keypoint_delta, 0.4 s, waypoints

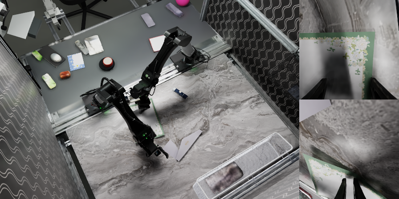R -8 1378 477, 23 91 35, -77 39 -51, 12. L -67 1375 655, -27 92 -27, -34 17 92, 70. Camera 1390, 0 89 46, 100 0 0

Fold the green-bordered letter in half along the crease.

R502514502492502499499498503 L502478495498503487504489482
